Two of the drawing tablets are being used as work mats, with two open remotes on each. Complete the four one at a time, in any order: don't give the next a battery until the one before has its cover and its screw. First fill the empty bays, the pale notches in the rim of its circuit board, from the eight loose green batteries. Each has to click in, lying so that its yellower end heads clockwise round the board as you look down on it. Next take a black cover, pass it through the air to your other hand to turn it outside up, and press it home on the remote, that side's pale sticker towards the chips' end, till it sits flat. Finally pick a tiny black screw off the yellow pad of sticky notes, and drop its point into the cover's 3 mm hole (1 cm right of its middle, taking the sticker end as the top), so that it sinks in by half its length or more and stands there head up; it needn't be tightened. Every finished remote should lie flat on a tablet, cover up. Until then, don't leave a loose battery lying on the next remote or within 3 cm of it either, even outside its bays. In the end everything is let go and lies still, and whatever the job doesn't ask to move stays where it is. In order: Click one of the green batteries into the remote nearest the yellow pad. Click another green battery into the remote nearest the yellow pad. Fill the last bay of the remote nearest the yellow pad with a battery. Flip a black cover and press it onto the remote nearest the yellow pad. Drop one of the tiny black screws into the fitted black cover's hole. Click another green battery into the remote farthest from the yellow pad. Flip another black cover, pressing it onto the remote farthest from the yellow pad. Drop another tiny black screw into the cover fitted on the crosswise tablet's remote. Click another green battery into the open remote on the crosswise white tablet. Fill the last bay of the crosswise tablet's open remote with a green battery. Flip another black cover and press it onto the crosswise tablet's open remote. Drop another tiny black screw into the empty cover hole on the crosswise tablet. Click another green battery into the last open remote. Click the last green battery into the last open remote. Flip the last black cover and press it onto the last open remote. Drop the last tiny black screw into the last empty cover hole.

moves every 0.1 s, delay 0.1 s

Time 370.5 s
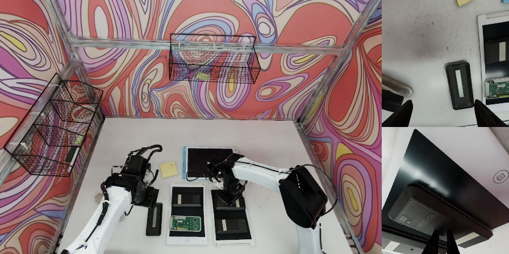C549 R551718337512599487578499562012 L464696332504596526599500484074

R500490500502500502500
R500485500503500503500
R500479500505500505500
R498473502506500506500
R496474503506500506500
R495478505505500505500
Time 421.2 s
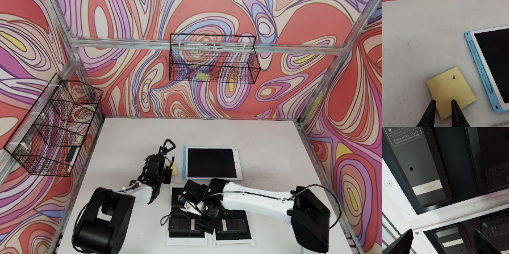C549 R527708318496600504540498591075 L481710375515561578598502480018

R567476523506528509500 L520500534523507496500
R569478522506528508500 L514493524519505496500
R569479522507527507500 L509492517515504497500
R570480522507527506500 L506487511511503498500
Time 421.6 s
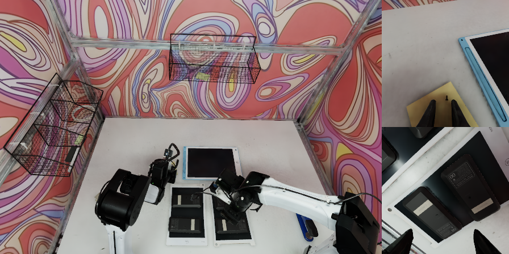C549 R552703324494599509567498574075 L486718382520551584597503475018

R571482521507526506500 L504486509509502498500
R573484520507528505500 L503488507507502499500
R574486517506529505500 L503490505506502499500
R564487514506527504500 L502493504504502499500
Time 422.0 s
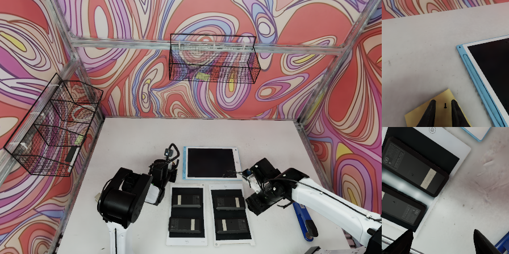C549 R577699331493598517588498547075 L487716384522546586597503474018

R555489511505524504500 L502494504504501499500
R535491507505517503500 L501495504503501500500
R521493503504512503500 L500496503
R509493501504506502500 L500498502
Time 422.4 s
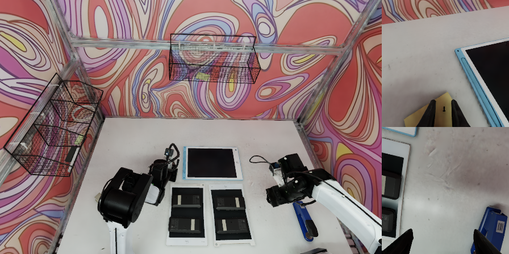C549 R595697334498598522598498520075 L487715385523544587596503473018

R503493502504503502500 L500498501
R501493502504502502500
R501493502503502502500
R501493502503502502500
